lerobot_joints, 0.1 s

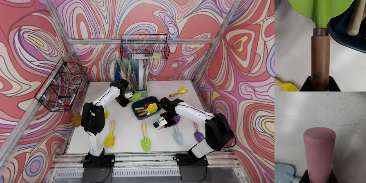R joints 31 91 62 -63 -8 -86, 212 -150 81, -10 11 -99, 89 45 -4, 21. L joints -22 111 94 -65 3 27, 370 152 120, 12 -10 -99, -74 -67 -2, 21. Camera -127 55 880, 64 -1 -77, -2 -100 0
{"right_j1.pos": 31.2, "right_j2.pos": 91.1, "right_j3.pos": 61.9, "right_j4.pos": -62.8, "right_j5.pos": -8.3, "right_j6.pos": -86.1, "right_grip.pos": 22, "left_j1.pos": -21.6, "left_j2.pos": 110.9, "left_j3.pos": 94.3, "left_j4.pos": -65.1, "left_j5.pos": 3.0, "left_j6.pos": 26.8, "left_grip.pos": 22}

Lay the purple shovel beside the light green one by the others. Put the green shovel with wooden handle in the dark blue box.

{"right_j1.pos": 21.0, "right_j2.pos": 88.8, "right_j3.pos": 63.3, "right_j4.pos": -63.1, "right_j5.pos": -4.7, "right_j6.pos": -61.1, "right_grip.pos": 0, "left_j1.pos": -31.1, "left_j2.pos": 117.5, "left_j3.pos": 102.9, "left_j4.pos": -69.7, "left_j5.pos": 4.1, "left_j6.pos": 30.9, "left_grip.pos": 0}
